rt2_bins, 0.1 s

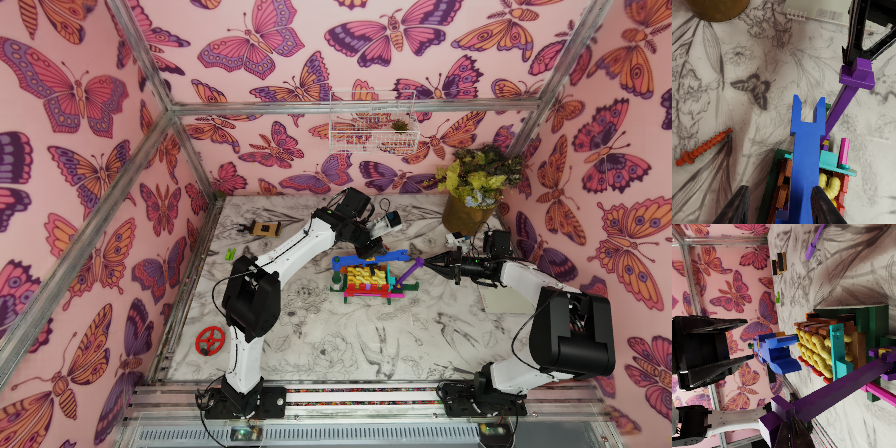R 320 -195 160, 30 92 -27, -9 -25 -96, 0. L 364 -62 183, 16 -66 -73, -98 -21 -2, 42. Camera -120 61 885, 63 1 -78, -1 -100 -2

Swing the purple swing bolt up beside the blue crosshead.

0 128 128 128 128 128 128 255 129 126 125 128 129 129 145
